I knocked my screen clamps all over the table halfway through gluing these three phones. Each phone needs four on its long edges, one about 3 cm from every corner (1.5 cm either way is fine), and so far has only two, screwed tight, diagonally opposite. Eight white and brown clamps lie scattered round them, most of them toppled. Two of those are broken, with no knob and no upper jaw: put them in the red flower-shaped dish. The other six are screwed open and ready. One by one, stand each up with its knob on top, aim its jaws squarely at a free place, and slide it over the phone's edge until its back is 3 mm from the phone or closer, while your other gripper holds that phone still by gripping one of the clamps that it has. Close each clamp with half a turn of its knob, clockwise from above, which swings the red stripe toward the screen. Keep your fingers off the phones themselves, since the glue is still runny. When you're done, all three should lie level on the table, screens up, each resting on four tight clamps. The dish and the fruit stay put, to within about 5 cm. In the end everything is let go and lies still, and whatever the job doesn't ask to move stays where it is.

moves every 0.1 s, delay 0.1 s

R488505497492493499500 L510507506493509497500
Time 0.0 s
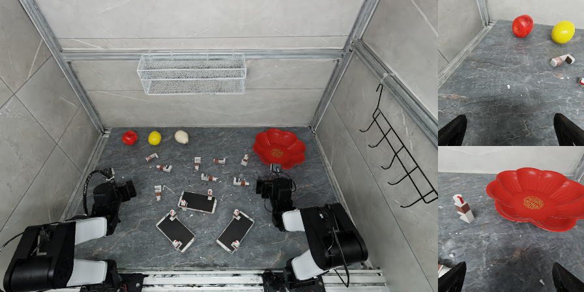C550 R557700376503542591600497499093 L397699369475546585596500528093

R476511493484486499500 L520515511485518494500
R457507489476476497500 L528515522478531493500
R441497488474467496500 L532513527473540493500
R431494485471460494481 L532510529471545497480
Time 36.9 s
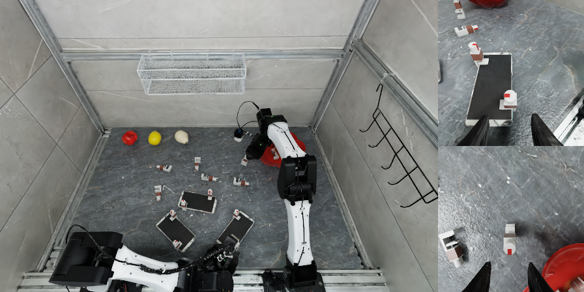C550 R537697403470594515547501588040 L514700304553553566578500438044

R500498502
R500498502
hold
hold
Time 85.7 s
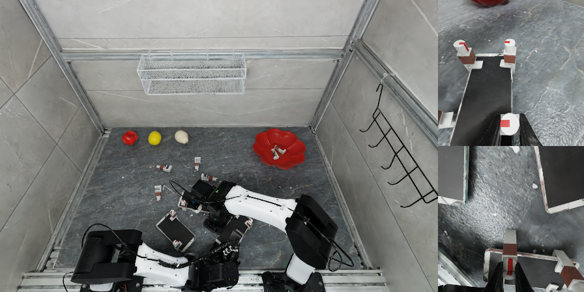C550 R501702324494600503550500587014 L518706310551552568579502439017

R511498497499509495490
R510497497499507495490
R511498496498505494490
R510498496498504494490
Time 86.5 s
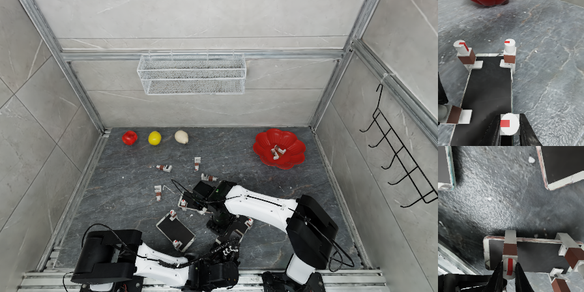C550 R505701321500600500556499583014 L518706310552552568579502439017

R500501499499502500490
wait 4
R500503499 L500504500499500501490
R501505499499500498490 L499509500499500503490
R501505499 L499509500
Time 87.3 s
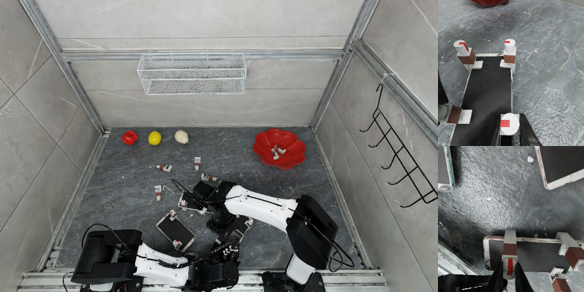C550 R505701321500600500557499582014 L518706310552552568579502439017

R501505499 L499509500
R501505499 L499506499500500502490
R501505499 L500502499500500501490
R501505500 L500502500500500501524
R501505500 L500503500500500501524
R501504500 L500503500499500501520
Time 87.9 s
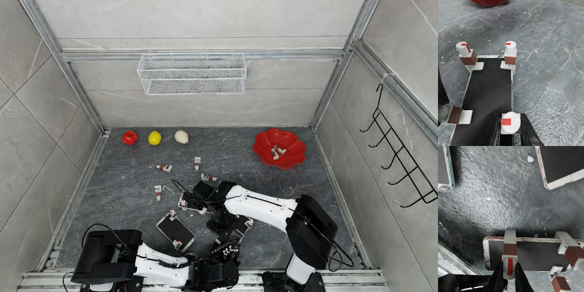C550 R505702321501600499557500582014 L518705310552551569580501439039

L498507498
L497511498498501504500
L496513498499501505500
L496506497499501503500
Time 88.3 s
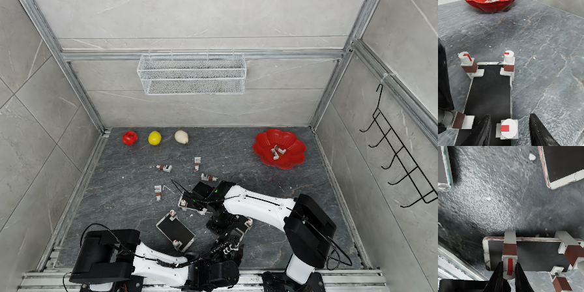C550 R505702321501600499557500582014 L519703311553549569580500440039

L496498497499501501500
R501501499499514499490 L491500496500501504500
R502501499499529499490 L486503494500501507500
R502501499499547499490 L479503490501501510500
R502501499499560499490 L474503486501501511500
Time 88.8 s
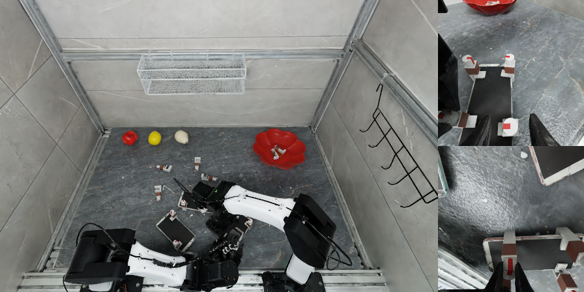C550 R505702321501600499572499570014 L518701310552550569579501439039

R501501498499557499490 L463497483501500511500
R501501498499551499490 L454492481501500510500
R501501499500535499490 L450491483501499509500
R500501499500522500490 L450492486501499508500
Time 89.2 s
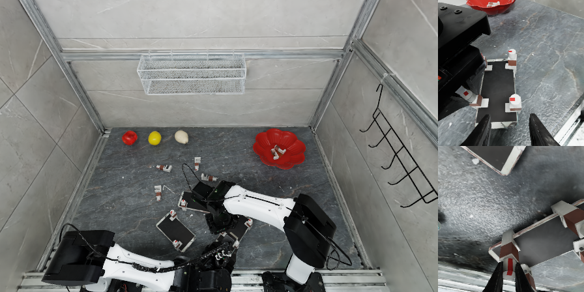C550 R505702321501600499596499528014 L509693303553551568578503437039

R501501500500512500490 L458498491500498507500
R501501500500506500490 L464503493500498506500
R501501500500503500490 L476508496500498505500
L483511497499499504500
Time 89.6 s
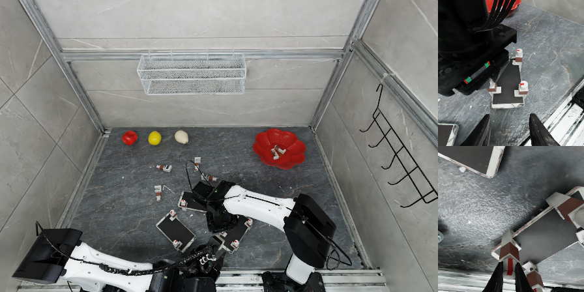C550 R505702321501600499598499519014 L501687300553550568578501438039

L491514499500499503500
L495515499
R501501500500500500519 L496514499500500503500
R501501499500500500519 L496514499500500503500
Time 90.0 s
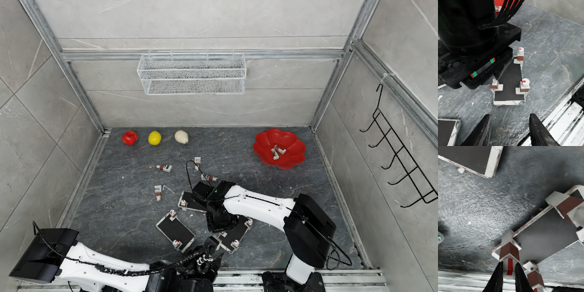C550 R505702321501600499598499518015 L501688300553550568579499439039

R500501499500500500516 L495514499500500504500
R500500500 L495515499500500504500
L494515499501500505500
L494515499501500505500
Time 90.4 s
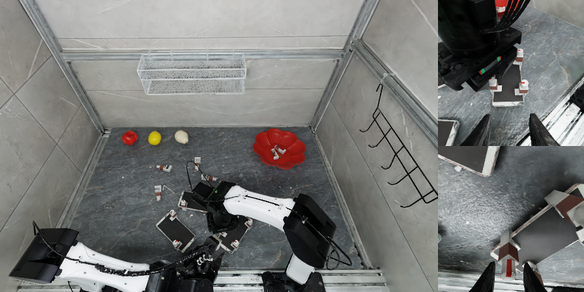C550 R505703321502600499598498518031 L501688300554550568579499439040

R499499500500477500500 L495514499501500505500
R499498500500455500500 L496510500501500503500
R499498500500436500500 L498505500
R499498501500426500500
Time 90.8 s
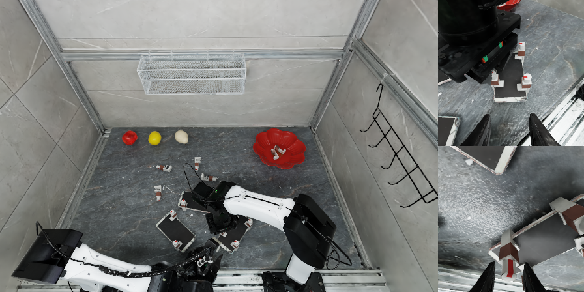C550 R505703321502600499589499545031 L499691299552552568579502439040

R499499501500443500500
R499498500500463500500
R499498500500480500500
R499499500500489500500
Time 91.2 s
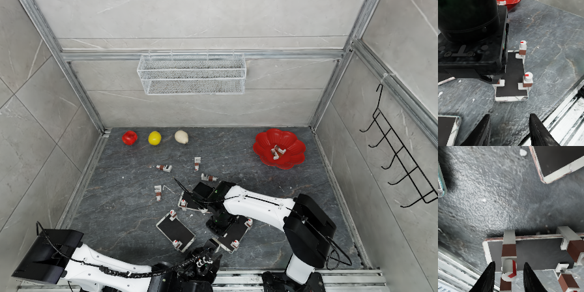C550 R505703321502600499562500579031 L499691299552552568579503439040

R499499501500494500500
R499499501500496500500
R499499501
R499499500
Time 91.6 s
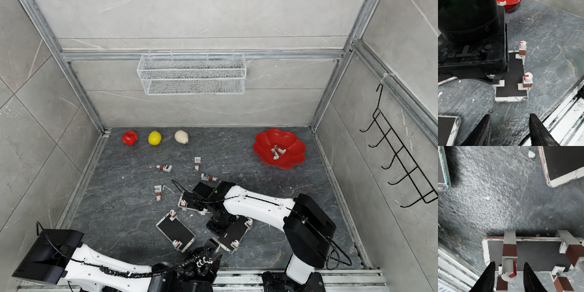C550 R505703321502600499557500582031 L499691299552551568579502439040

hold
hold
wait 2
R499498501
R500498501500501500469
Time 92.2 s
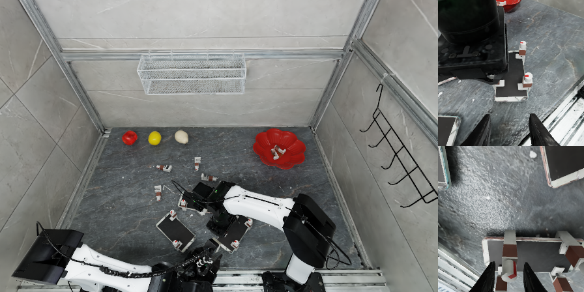C550 R505703321502600499557500582031 L499691299552551568579502439040

R500499500500501500469
R501500500500500500487
R501500499500500500487
R501500500500500500487
R501499499500513500490
R501500499500526500490
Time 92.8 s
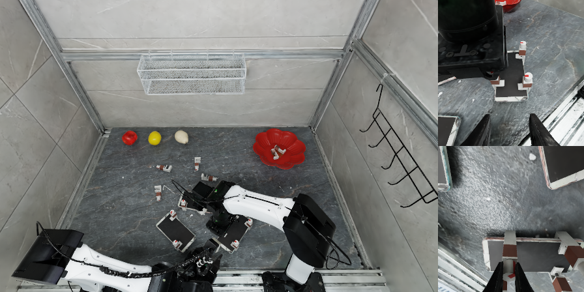C550 R505702321502600499558500581014 L499691299552551568579502439040

R501500499500542500490
R501500499500553500490
R501499499500560500490
R501500499500564500490
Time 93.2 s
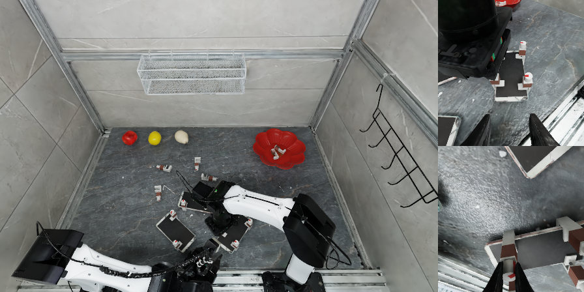C550 R505702321502600499587499550014 L499691299552551568579502439040

R501500500500565500490
R501500500500566500490
R501499500500558500490
R501499501501549500490
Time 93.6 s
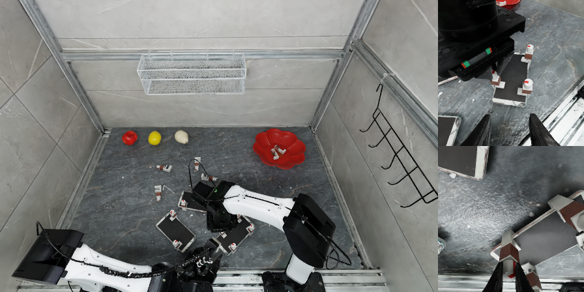C550 R505702321501600498600499492014 L499691299552551568579502439040

R501500502501533500519
R501500503502520500519
R501500503502511499516
R501500503502506499500
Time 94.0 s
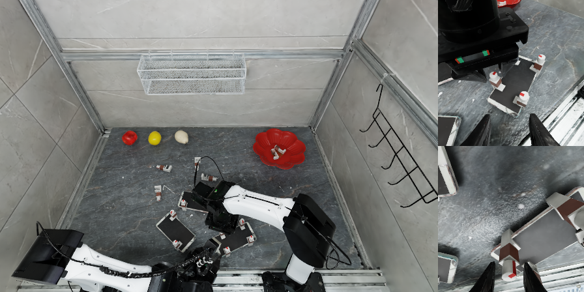C550 R505702320501600497594498467031 L499691299552551568579502439040

R501500503502503499500
R501500504
R501500503502482500500
R500500502501462500500
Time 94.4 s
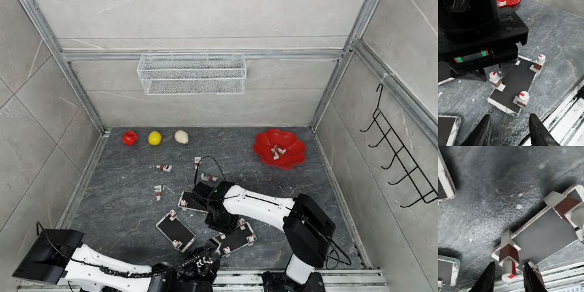C550 R505702321502600498594498466031 L499691299552551568579502439040

R500500502501445500500
R499500501501436500500
R499500501501432500500
R499500501500430500500
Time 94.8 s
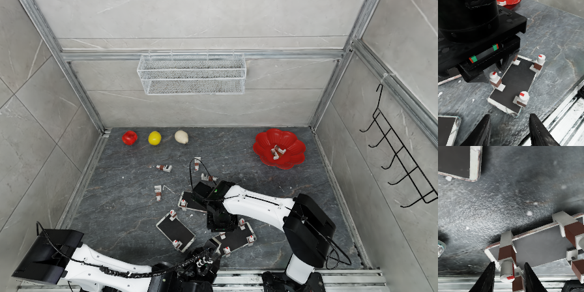C550 R505702321502600499599498517031 L499691299552551568579502439040

R499500501500428500500
R499499501500428500500
R499500501500446500500
R499500500500466501500
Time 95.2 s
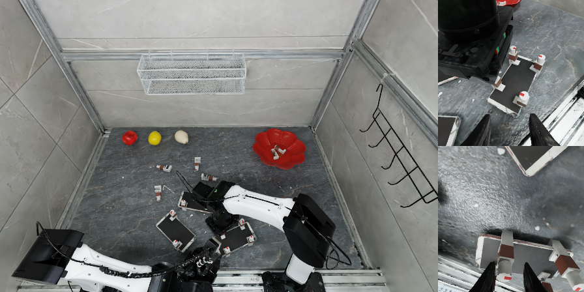C550 R505702321503600499570499572031 L499691299552551568579502439040

R499500500500481501500
R498500500500489501500
R498500500500493501500
R498500499500495501500
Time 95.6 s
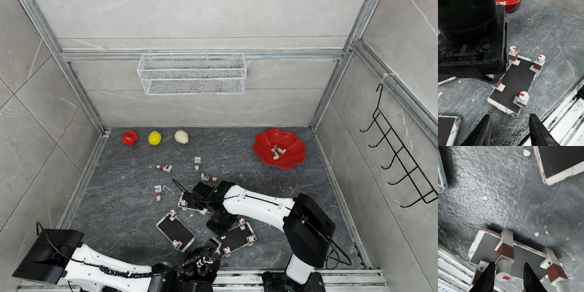C550 R506702321503600499559499581031 L500691299552551568579502439040

R498500500500497501500
hold
hold
hold
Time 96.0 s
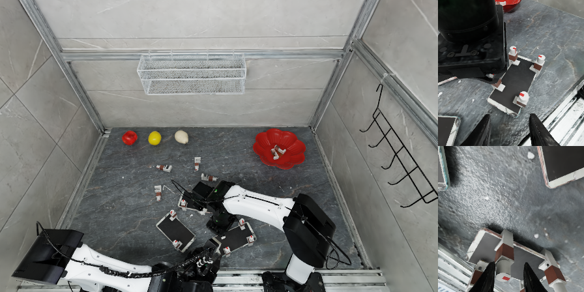C550 R505702321502600500557499582031 L500691299552551568579502439040

hold
hold
R499496498500514502500 L511495497496505491500
R498492497502527504500 L522490493492510482500
R498492496502537505500 L530491491493523477500
